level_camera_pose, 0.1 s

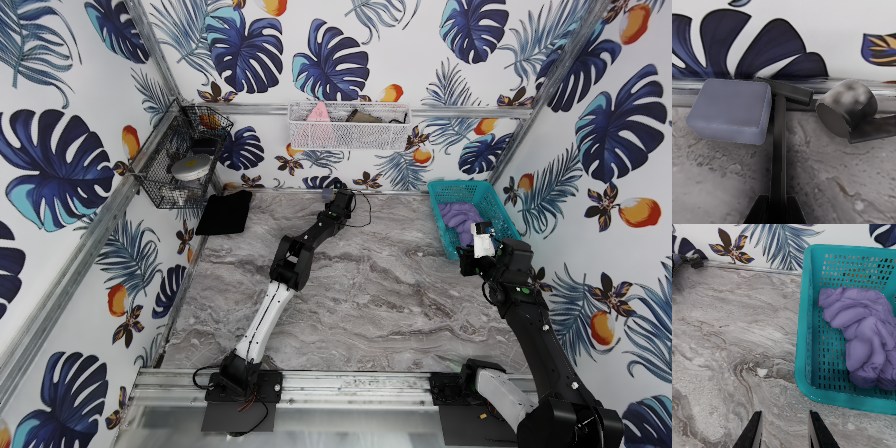R 379 676 450, -11 50 86, 99 -1 13, 27. L 13 859 787, -3 54 84, 100 2 2, 9. Camera 881, 1 78 63, 100 -1 0
R595669363489550586599499513027 L503715447497554584600502502009

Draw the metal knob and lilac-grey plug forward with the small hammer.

R595669363489550586599499513028 L498714443497553585600501502000
